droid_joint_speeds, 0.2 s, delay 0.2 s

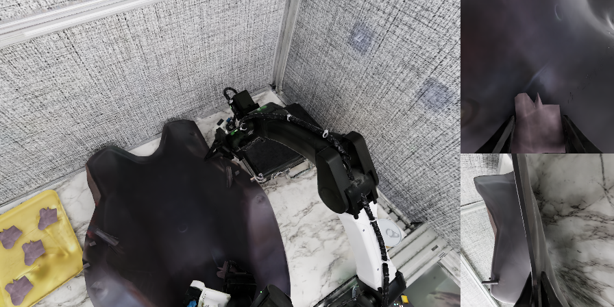R joints 4 136 112 -44 -53 43, 516 -140 111, 18 80 -57, -39 -47 -79, 8. L joints -72 103 55 -12 -40 -113, 217 -34 70, 72 -17 -68, 50 -55 67, 50. Camera 152 -2 752, 46 -27 -85, -51 -86 -1

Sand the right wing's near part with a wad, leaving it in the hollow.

[0.00, 0.00, 0.00, 0.00, 0.00, 0.00, 0.99, 0.00, -0.10, 0.03, -0.02, -0.03, 0.02, 0.88]
